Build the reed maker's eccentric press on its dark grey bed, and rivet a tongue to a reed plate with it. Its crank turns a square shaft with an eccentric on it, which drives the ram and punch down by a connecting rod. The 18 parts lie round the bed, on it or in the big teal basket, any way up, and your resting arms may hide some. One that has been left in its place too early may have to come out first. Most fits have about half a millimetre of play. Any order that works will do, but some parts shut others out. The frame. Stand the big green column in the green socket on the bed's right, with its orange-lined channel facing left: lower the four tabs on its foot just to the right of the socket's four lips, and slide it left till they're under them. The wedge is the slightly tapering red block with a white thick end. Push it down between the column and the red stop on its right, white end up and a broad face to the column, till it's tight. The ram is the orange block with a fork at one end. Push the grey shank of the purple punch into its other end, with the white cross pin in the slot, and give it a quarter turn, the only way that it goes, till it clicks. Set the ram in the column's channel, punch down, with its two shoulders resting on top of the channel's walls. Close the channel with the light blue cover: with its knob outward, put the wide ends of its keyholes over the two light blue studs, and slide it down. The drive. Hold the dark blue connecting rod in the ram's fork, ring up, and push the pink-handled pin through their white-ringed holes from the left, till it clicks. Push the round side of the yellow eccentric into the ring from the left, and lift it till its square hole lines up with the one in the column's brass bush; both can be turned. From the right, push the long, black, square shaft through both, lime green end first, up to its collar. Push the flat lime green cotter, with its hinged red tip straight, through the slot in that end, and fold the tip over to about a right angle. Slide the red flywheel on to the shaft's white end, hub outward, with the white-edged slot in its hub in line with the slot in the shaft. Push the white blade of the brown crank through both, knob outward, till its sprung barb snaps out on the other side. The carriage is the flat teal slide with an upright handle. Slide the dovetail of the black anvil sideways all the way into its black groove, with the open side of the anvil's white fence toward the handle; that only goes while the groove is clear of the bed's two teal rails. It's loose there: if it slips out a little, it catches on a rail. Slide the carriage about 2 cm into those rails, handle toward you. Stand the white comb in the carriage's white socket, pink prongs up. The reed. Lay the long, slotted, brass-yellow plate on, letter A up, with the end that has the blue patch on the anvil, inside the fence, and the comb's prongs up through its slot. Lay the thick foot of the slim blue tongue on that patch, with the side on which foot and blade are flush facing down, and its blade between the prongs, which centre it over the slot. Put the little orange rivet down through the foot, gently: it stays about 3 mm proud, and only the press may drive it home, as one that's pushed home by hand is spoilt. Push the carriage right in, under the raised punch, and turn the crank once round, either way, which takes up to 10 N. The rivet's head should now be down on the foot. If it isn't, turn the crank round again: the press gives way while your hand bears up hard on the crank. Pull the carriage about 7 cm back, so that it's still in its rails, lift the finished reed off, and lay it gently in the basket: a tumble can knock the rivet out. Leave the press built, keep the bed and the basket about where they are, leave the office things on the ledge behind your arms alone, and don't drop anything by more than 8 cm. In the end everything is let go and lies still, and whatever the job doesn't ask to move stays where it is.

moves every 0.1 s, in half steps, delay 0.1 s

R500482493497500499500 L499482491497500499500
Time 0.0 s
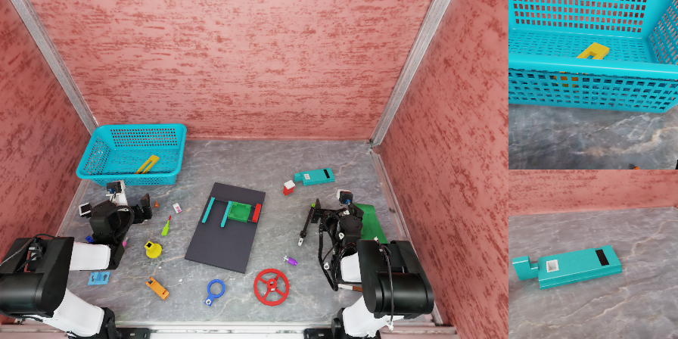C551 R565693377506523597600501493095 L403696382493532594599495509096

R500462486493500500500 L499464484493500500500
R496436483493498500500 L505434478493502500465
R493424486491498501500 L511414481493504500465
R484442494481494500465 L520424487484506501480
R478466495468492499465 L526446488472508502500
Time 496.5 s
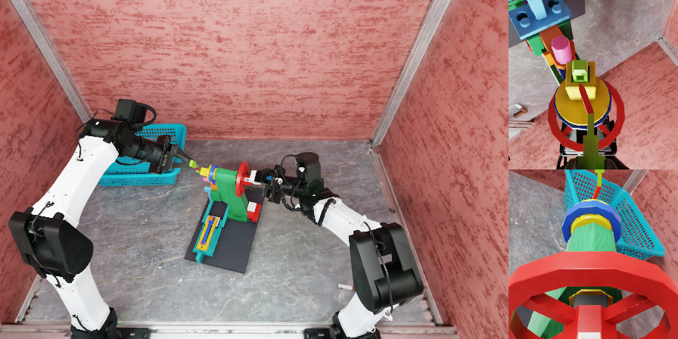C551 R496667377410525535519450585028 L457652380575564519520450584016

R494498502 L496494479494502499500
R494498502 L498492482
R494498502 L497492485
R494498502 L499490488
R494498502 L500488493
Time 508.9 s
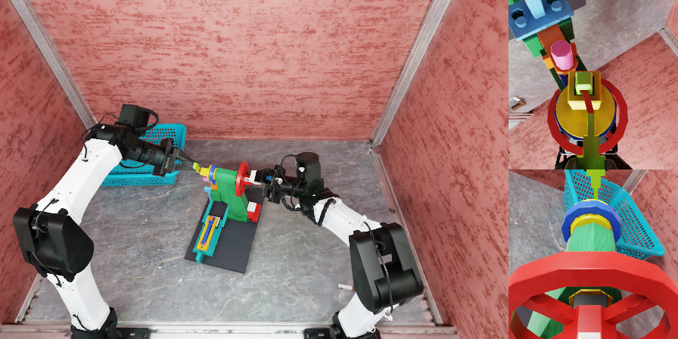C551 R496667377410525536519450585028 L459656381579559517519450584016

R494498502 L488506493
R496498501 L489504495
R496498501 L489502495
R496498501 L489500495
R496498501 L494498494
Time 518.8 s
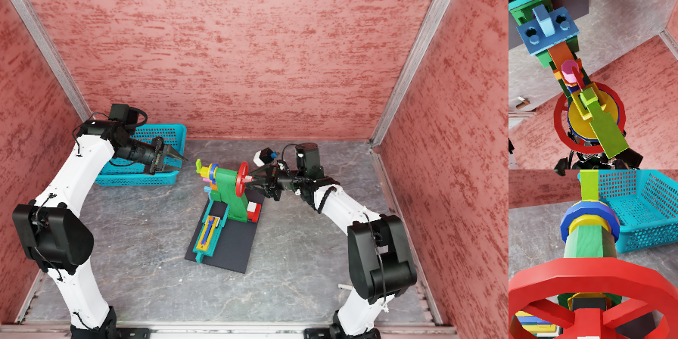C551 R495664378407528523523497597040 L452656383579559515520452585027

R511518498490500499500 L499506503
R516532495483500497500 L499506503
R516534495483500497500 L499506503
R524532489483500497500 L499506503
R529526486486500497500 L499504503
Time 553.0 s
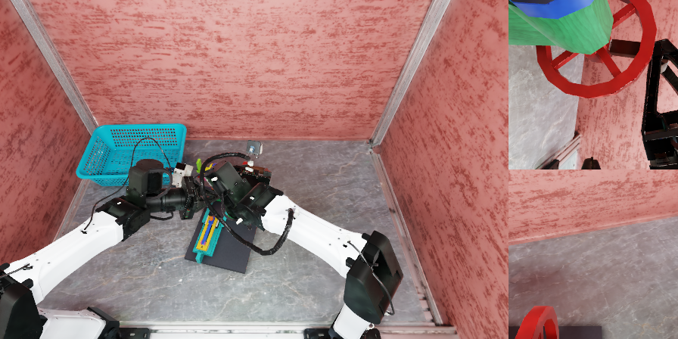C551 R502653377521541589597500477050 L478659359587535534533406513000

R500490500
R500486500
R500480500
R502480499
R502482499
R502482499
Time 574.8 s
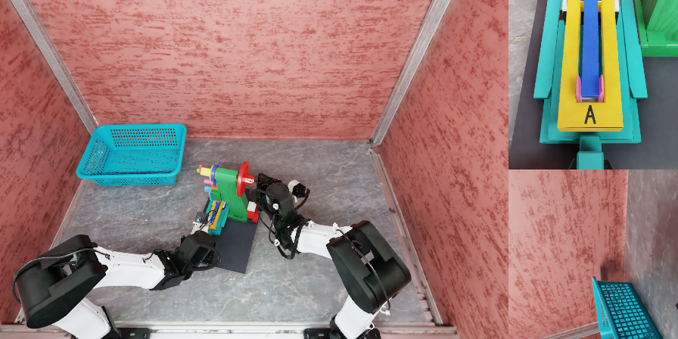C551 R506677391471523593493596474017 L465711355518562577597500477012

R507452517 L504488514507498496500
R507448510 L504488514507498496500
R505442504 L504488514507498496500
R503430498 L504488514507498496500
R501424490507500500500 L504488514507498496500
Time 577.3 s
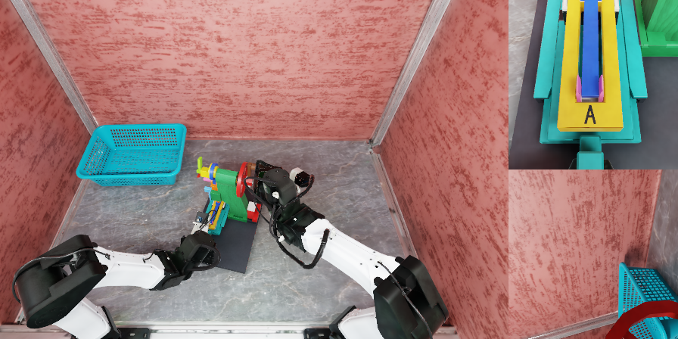C551 R504653380472523593495597475017 L465711355518562577597500477012

R499500491 L504488514507498496500
L504488514507498496500
L504488514507498496500
L504488514507500496500
L504488514507498496500
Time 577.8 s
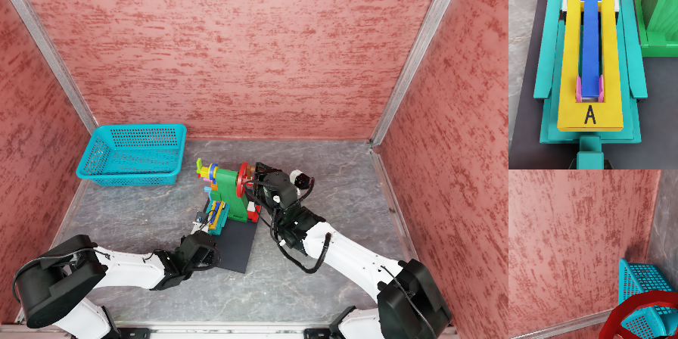C551 R504653379471522593495597475017 L465711355518562577597500477012

L504488514507498496500
L504488514507498496500
L504488514507500496500
R501502502500500500514 L504494507503500498500
R501502502499500498513 L504498499500502500500
R501502502499502498515 L504498495
R502500503499502498507 L502498492
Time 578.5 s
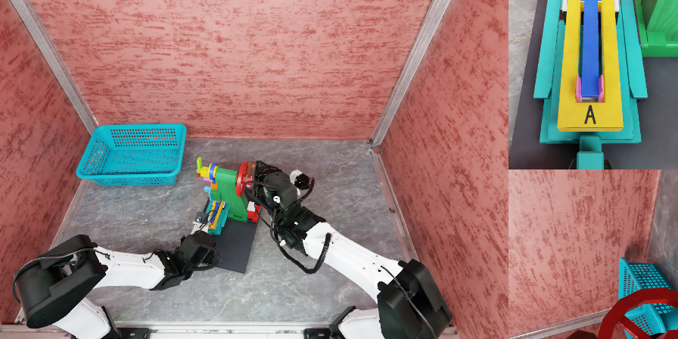C551 R504653379471522593495597475032 L465711355518562577597500477012

R503500498 L500500486
R507500493 L497500478
R511498481 L495500467
R515498471 L491500461
R521500455 L487500451
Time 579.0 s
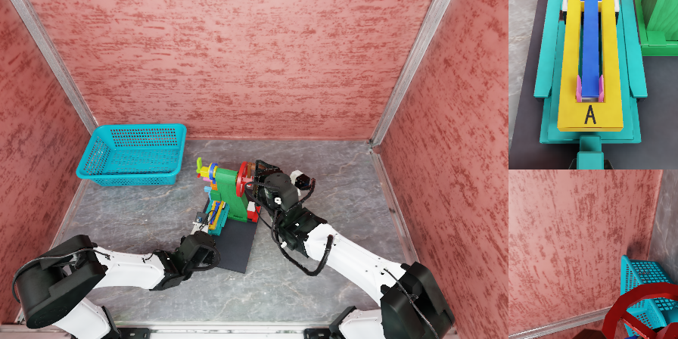C551 R504652376470521593494597476036 L465711354518561577597500477012

R526500445495504496500 L485500448
R530500437495506496500 L484500446
R532500436495506496500 L484500446
R528506448494508494500 L485502448
R525512457492508496500 L485502448
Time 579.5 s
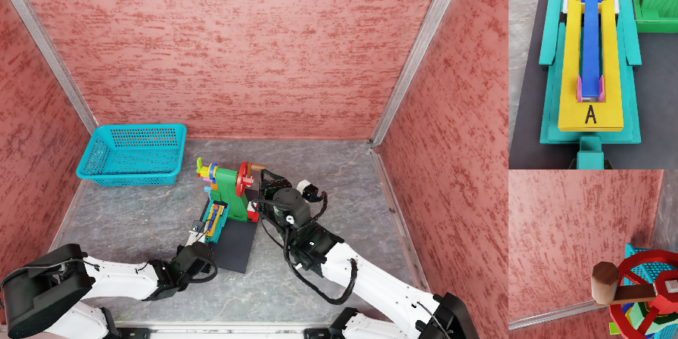C551 R507646363468518593493597478036 L463711347518561577597500477012

R517520479491508494500 L485504448
R514528493491508494500 L484504451
R511528502493506493500 L485504455
R509526503493506493500 L487506458
R508522504494506494500 L488506464
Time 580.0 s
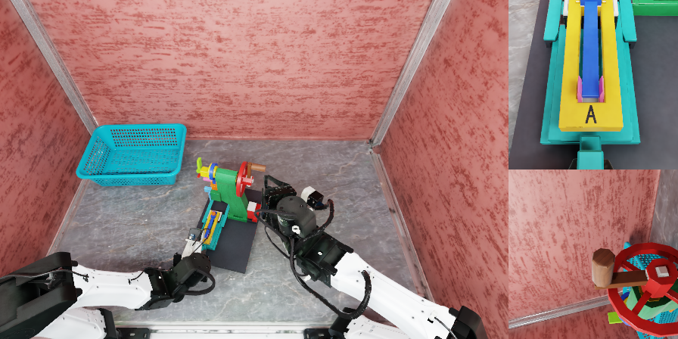C551 R509647360469520593493597477036 L462711342518560578598500478012

R508518504495506496500 L488506464
R505516504495504496500 L488506472
R502514503 L489506476
R499512503 L490506478497502502511
R499508503 L491508479497502502511
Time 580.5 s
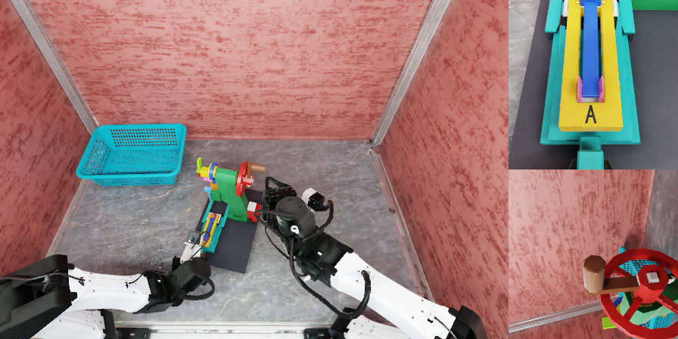C551 R510648360471522593495597475036 L462710340518560578598500478015

R499504503 L490508481497502502507
L488510482
L486512483496502505500
L487514487496500505500
L487508492496500505512
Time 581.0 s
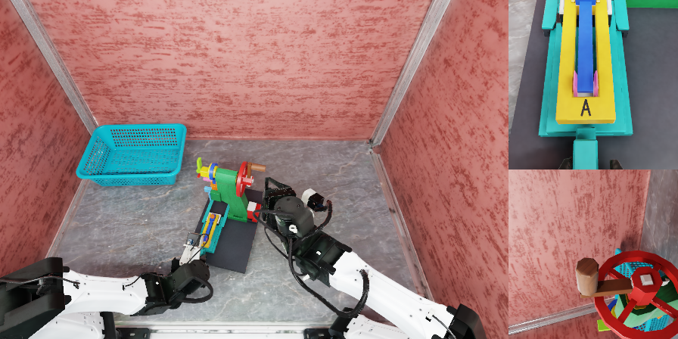C551 R509649360472523593495597475036 L462711338519561577597500477022

L492500496498500504512
L496482498499500503520
L497470499499500503513
L502460503498500501513
L507454510500500500507
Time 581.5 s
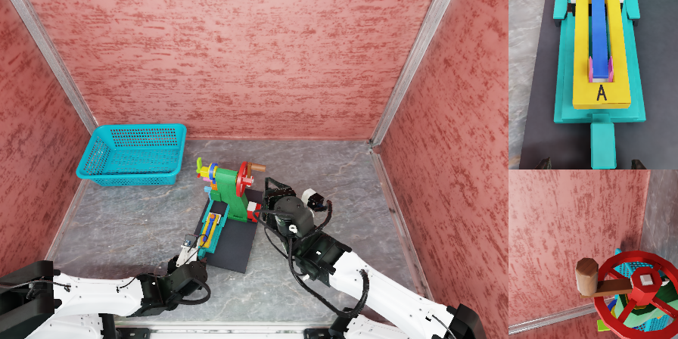C551 R509649360472523593495597475036 L459708337517562576597502477048

L508458512
L506468508
L506474508
L508474512
L510472515
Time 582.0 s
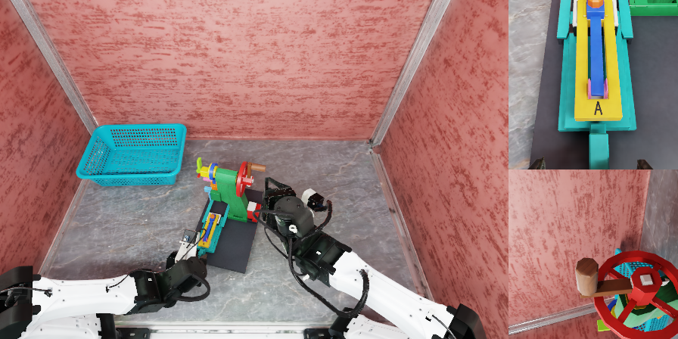C551 R509649360472523593495597475036 L460703337516562576597502478052

L511470517501502497500
L513472513
L514478510
L514482507
L514486507
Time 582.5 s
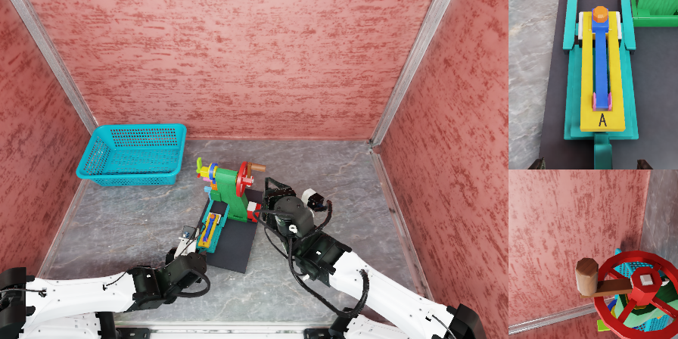C551 R509649360472523593495597475036 L459701338515562577598502478052

L514484507
L515484509501504494500
L515484509501504494500
L514486507
L514490503
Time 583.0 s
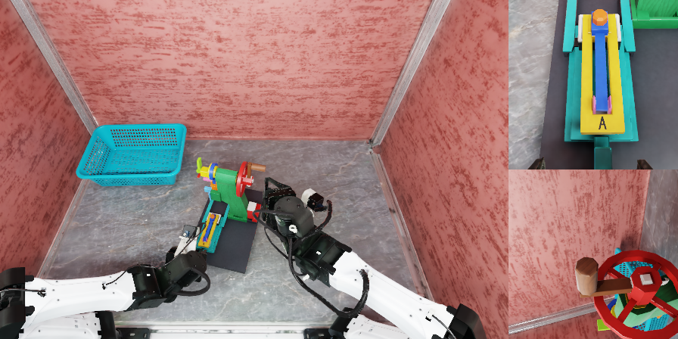C551 R509649360471523593495597475036 L460700339516562577597502478052

L509494503
L506496501
L504498502
hold
hold
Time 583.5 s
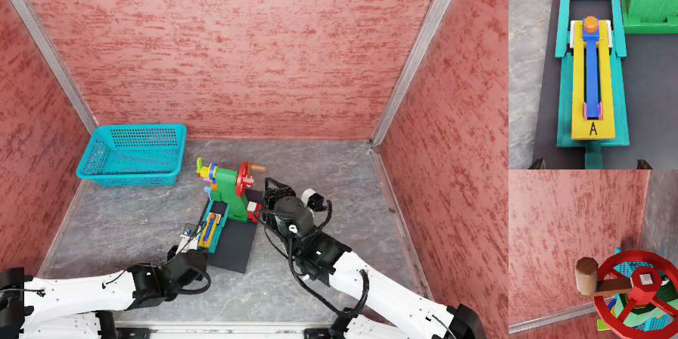C551 R509649360471523593495597475036 L461699339518562577597501476052

hold
hold
hold
L502498513483500507500
L506496527466502510500
L510498541454502514500
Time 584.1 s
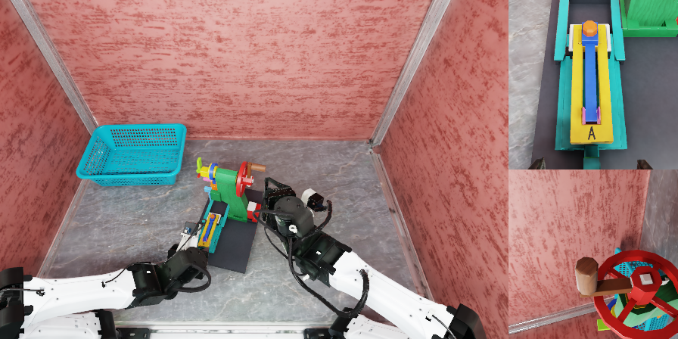C551 R509649360471523593495597475036 L462696343518564575598498479052

L509518535447506518500
L505546526442508521500
L503558519444508520500
L501552504455508515500
L498552494467506512500
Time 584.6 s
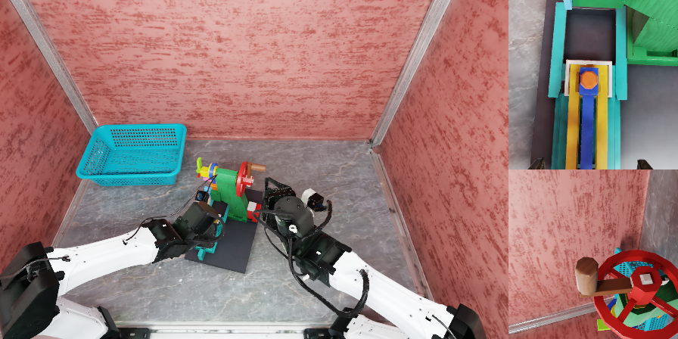C551 R509649360471523593495597475036 L466697356513582556598498481052

L495550489476506511500
L496550493482504509500
L494544499484502508500
L497536499487502506500
L500526500491502504500
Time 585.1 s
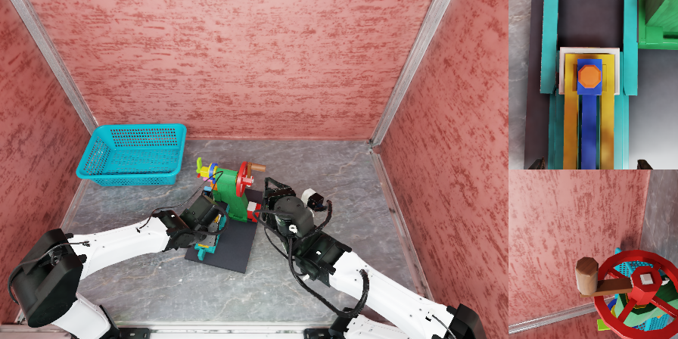C551 R509649360471523593495597475036 L466703356511587548598499479052

L500526500493502504500
L500528500493502504500
L501528502495502503500
L500526500495500503500
L500522500
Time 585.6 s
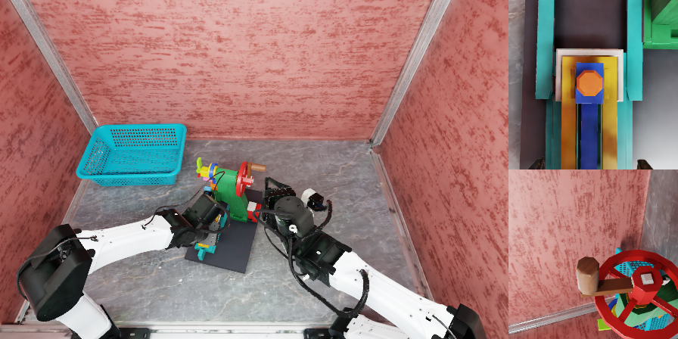C551 R509649360471523593495597475036 L466705357511588547598499479052

L498520497495500503495
L497520495495500503495
L497518495495500503493
L497518495495500503493
L496518493493500504494
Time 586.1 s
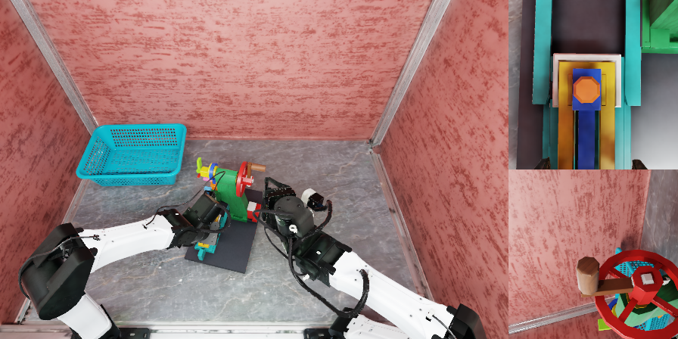C551 R509649360471523593495597475036 L466706358511587547598499479043

L496516493495500503500
L496510493
L497506495
L495504496
L495504496498500501495
L495504496498500501495
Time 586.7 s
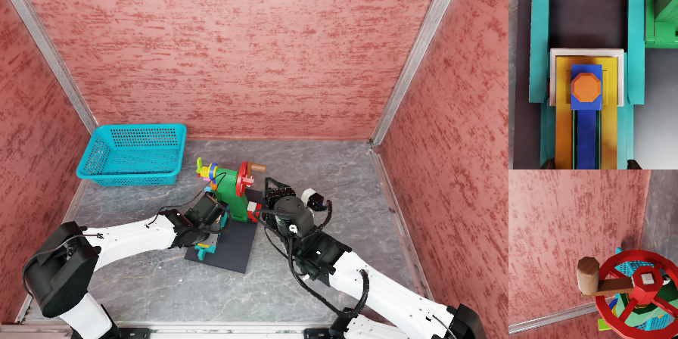C551 R509649360471523593495597475036 L466707357510588546598500479039

L495504496498500501493
L497504495498500501493
L497504495498500501493
L499504496498502501493
L499504496498502501495
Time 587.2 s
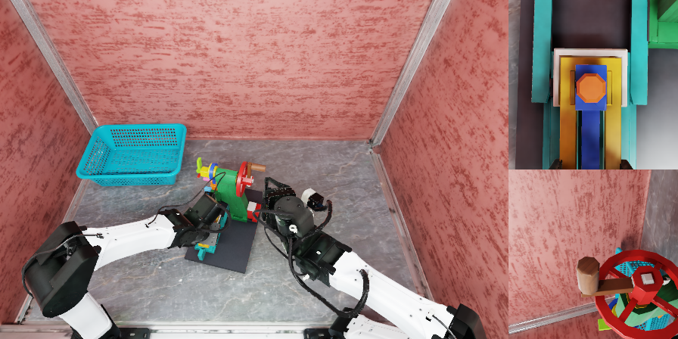C551 R509649360471523593495597475036 L466707357510588546598500479032

L499504496498502501495
L499504496498502501506
L499504496
L499504496
L499504496
L499502496
L498504497
L498504497
L498504497
L499504496
L498502497
L498502497
L498502497
L498502497
L498498497
L499496498
L501490497
L499484496
L501478497
L500470500
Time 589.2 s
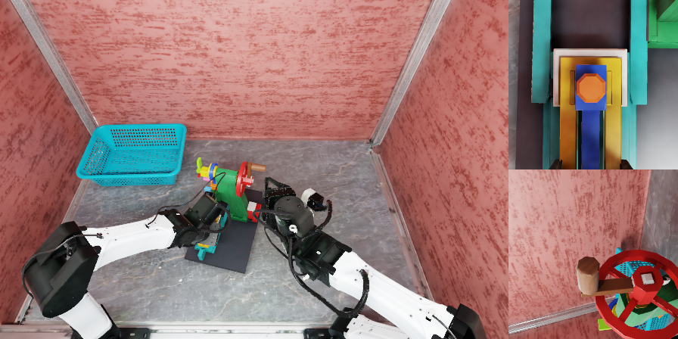C551 R509649360471523593495597475036 L466707357510588546598500478032

L500462500
L501454502
L503444505
L507436510507496496500
L507440514508496494500
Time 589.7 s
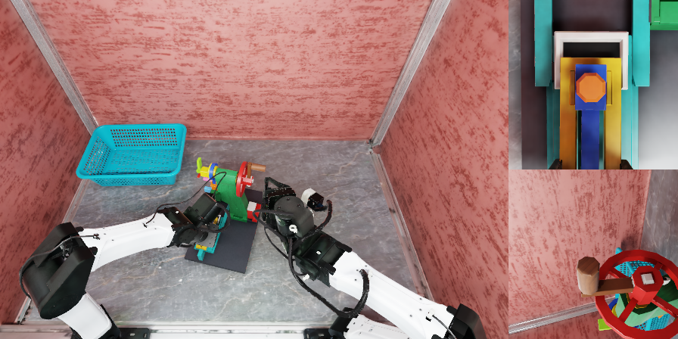C551 R509649360471523593495597475036 L465706354508591540597501477032

L509442521512494492500
L510444527513494491500
L513446527516494492500
L514444529518494491500
L515446531518494491500
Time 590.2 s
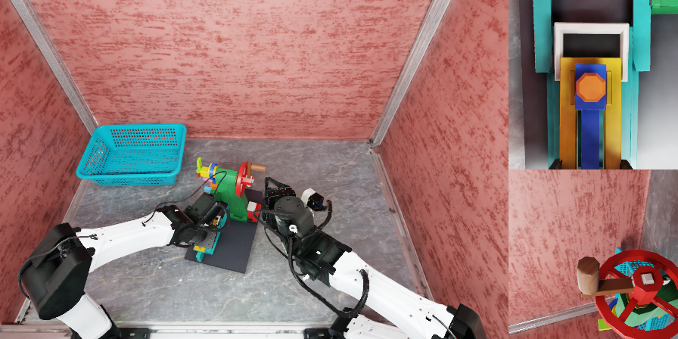C551 R509649360471523593495597475036 L464706353508592538597502476032

L512448533518492491500
L510460527516494492500
L507480517509496496500
L503496508
L504502507
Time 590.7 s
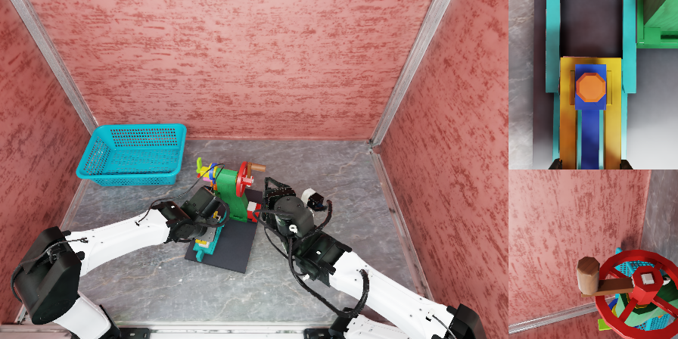C551 R509649360471523593495597475036 L465699356510589545598500478032

L505502504
L505502504
L504504502
L501504502
L500504500
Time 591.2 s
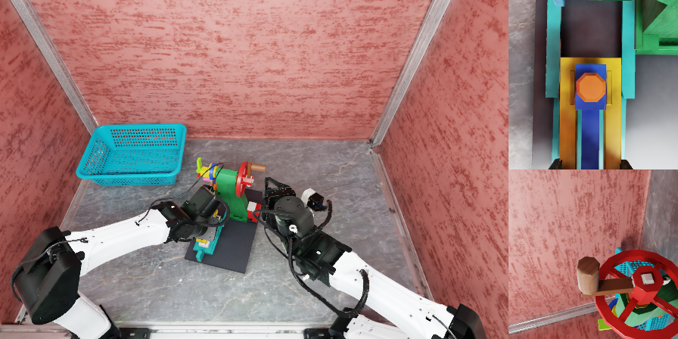C551 R509649360471523593495597475036 L466699357510588546598500478032

L500506500
L501506497
L502506499
L501506497
L499504498
L499504498
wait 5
L489496495
L477492491500498500500
L455484482498496501500
L434476472
L411466470498496501500
L405464472498496501500
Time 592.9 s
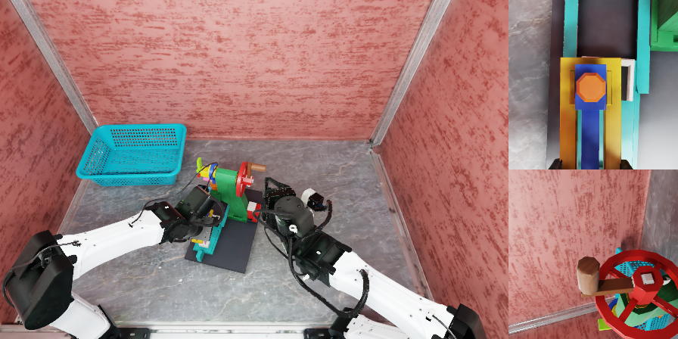C551 R509649360471523593495597475036 L459696356509588547598499481032

L410472476
L414478485495500503500
L413482492493500504500
L413480500493500504500
L435484495495502503500
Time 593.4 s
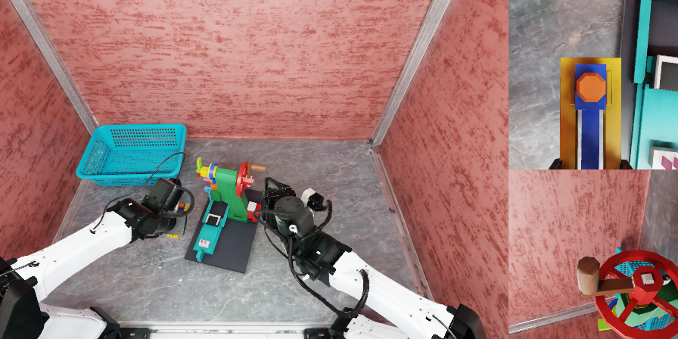C551 R509649360471523593495597475036 L441690357506588547599500488032

L443478504
L444470518497504499500
L434462531499502498500
L452464529
L459474532499504498500
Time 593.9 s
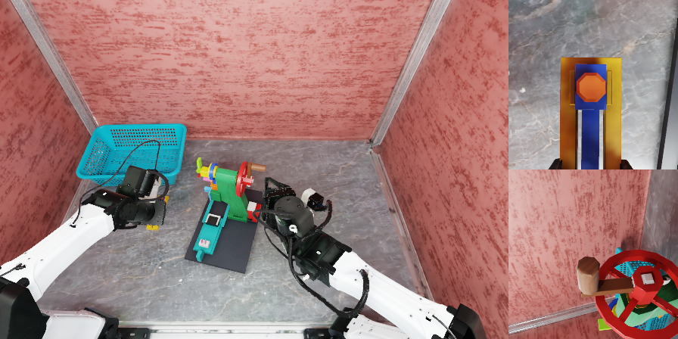C551 R509649360471523593495597475036 L427684363503588548600500493032

L459482536497504499500
L450478547497502499500
L459478539
L464478543499502498500
L464482548499502498500
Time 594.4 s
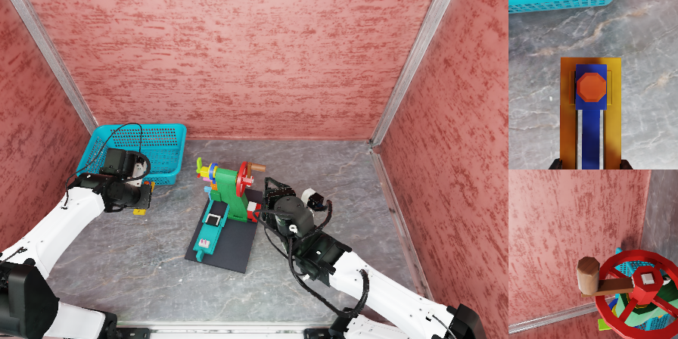C551 R509649360471523593495597475036 L418681372501588547600501495032

L456482560498500497500
L466486546
L472486548499500498500
L475486553498500497500
L469484569498498497500
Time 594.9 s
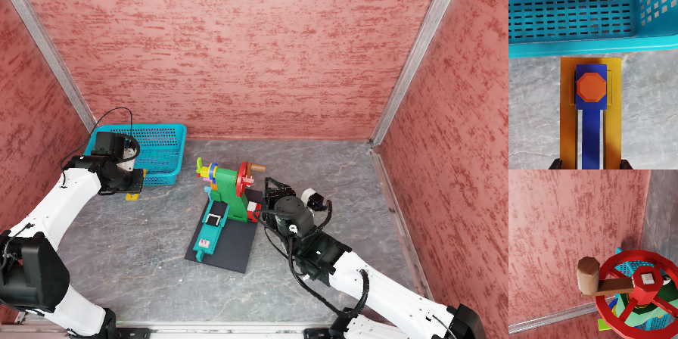C551 R509649360471523593495597475036 L410678384500589546600501499032

L472488552
L478494550498498497500
L482494553
L478492572501498497500
L481496555
